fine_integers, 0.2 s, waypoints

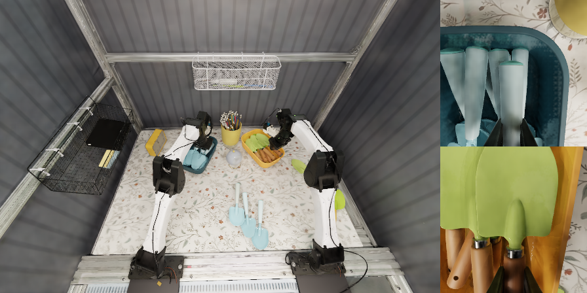R 521 -240 79, 20 13 -97, 52 -86 -1, 22. L 532 139 76, 27 -8 -96, -40 -92 -4, 19. Camera -49 60 799, 63 -1 -78, -2 -100 -1
52110,-24011,7933,-29383,-8197,-3507,2228,53239,13877,7609,30206,-6361,4431,1942

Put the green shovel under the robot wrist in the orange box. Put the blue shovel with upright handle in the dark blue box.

52712,-23644,7350,-29190,-8285,-3966,0,53894,13467,7640,29984,-6328,5077,0
